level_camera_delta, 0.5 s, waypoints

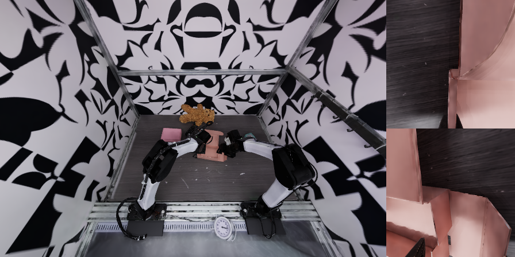R 206 766 387, -37 91 19, 90 40 -17, 60. L 41 772 415, 6 93 35, 99 -1 -14, 6. Camera 802, 0 78 62, 100 0 0

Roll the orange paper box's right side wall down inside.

R467438511511499512493 L504506498498497496496
